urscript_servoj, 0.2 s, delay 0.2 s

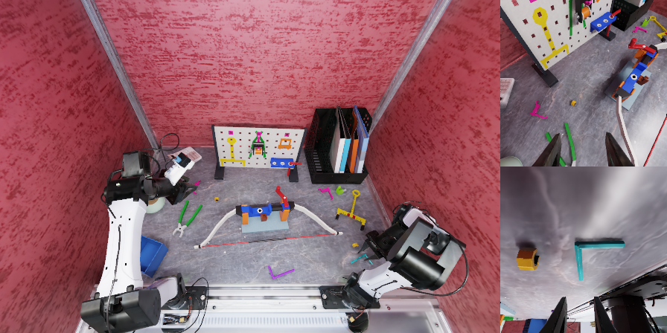R joints -43 90 51 -75 -10 21, 130 -389 53, -18 40 -90, -91 -41 0, 25. L joints 12 70 79 -66 40 45, 290 255 295, 55 -54 -64, -71 -70 -1, 44. Camera -111 64 879, 63 -2 -77, -1 -100 2
servoj([-0.7452, 1.5769, 0.8911, -1.3071, -0.1792, 0.3613]) # right
rq_move(189) # right
servoj([0.2076, 1.2256, 1.3872, -1.1492, 0.6958, 0.7777]) # left
rq_move(138) # left

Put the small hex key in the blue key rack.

servoj([-0.7347, 1.5771, 0.8672, -1.2801, -0.1863, 0.3667]) # right
rq_move(187) # right
rq_move(140) # left
